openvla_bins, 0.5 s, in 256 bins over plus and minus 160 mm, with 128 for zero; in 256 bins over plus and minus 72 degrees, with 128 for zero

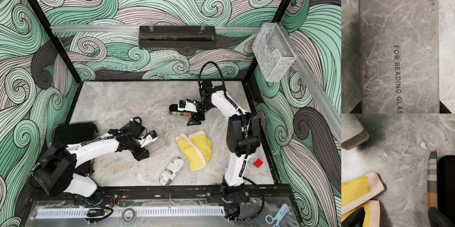R 94 21 969, -56 46 69, 2 -82 56, 79. L -136 190 939, 32 39 86, 53 68 -51, 68. Camera 933, 1 -56 -83

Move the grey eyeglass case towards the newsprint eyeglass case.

128 128 128 128 128 128 220 133 149 149 129 144 146 84
